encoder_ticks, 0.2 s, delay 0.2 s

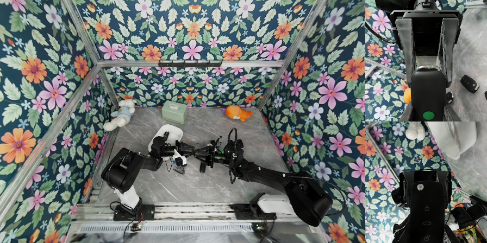R joints 35 74 26 37 -39 112, 233 -13 191, 26 95 -17, -51 -1 -86, 32. L joints -27 98 32 64 62 62, 261 11 174, 4 -100 -3, -51 1 -86, 33. Camera -122 67 896, 63 -1 -78, -1 -100 0
2452,2894,2345,2465,1607,3318,32,1744,3167,2410,2771,2748,2754,33

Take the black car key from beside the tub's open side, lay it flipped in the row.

2452,2894,2345,2465,1607,3318,15,1744,3167,2410,2771,2748,2754,20
